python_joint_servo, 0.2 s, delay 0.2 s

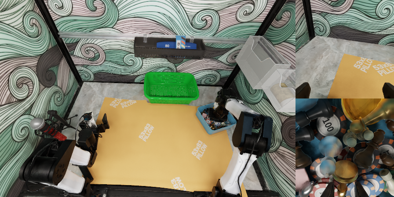R joints -11 120 88 -48 2 5, 426 -392 26, 16 -7 -98, -26 -97 3, 28. L joints -3 92 9 75 -11 -6, 358 317 120, 98 14 -12, 15 -99 8, 94. Camera -58 18 814, 63 2 -78, 4 -100 1
right.servo_j([-0.191, 2.103, 1.540, -0.832, 0.042, 0.080])
right.gripper.move(0.028)
left.servo_j([-0.051, 1.597, 0.164, 1.317, -0.192, -0.099])
left.gripper.move(0.094)

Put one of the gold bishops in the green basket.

right.servo_j([-0.191, 2.107, 1.528, -0.803, 0.039, 0.080])
